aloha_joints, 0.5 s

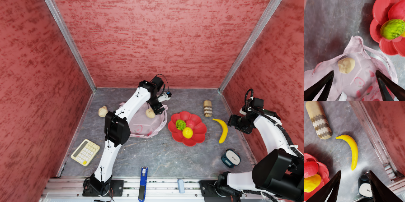R joints -23 84 68 -55 1 7, 292 -435 144, 28 -16 -95, -50 -86 0, 59. L joints -31 134 134 -74 7 32, 428 22 143, 17 -24 -95, -89 -45 -5, 95. Camera -51 59 798, 63 0 -77, 0 -100 1
[-0.539, 2.332, 2.341, -1.293, 0.119, 0.550, 0.99, -0.405, 1.465, 1.183, -0.963, 0.026, 0.121, 0.62]

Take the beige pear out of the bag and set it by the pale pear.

[-0.449, 2.251, 2.104, -1.101, 0.143, 0.433, 1.00, -0.405, 1.465, 1.183, -0.963, 0.026, 0.121, 0.63]
